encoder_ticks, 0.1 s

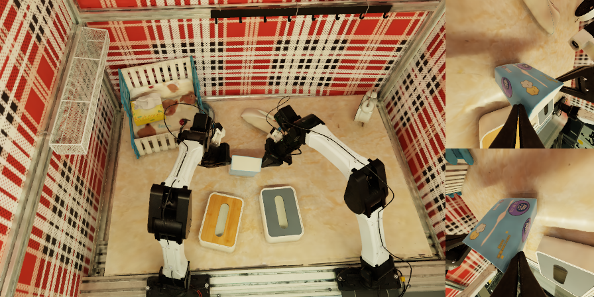R joints 29 127 114 -67 -35 42, 371 6 122, -14 58 -80, -23 -81 -55, 0. L joints -12 107 87 -53 32 -10, 381 127 134, 12 -59 -80, -15 -81 57, 0. Camera -144 172 1107, 51 -2 -86, -5 -100 0
2378,3492,3346,1290,1653,2525,0,1908,3266,3033,1444,2417,1930,0

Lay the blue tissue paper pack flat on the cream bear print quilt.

2373,3465,3344,1283,1633,2517,0,1901,3258,3033,1433,2448,1933,0
